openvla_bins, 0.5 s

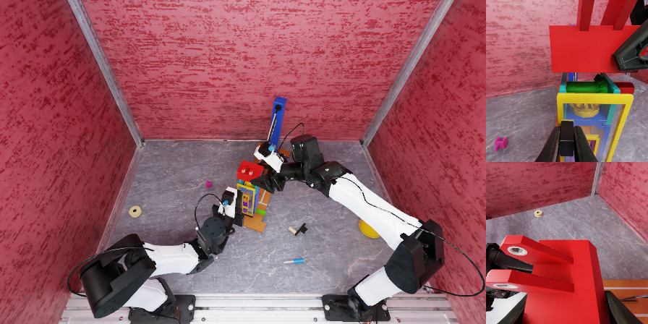R 50 38 775, -81 8 58, 36 -72 60, 65. L -18 112 806, 36 -72 60, 93 29 -22, 12. Camera 893, 1 -64 -77

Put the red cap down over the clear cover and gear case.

128 128 128 128 128 128 68 131 121 133 132 129 128 0
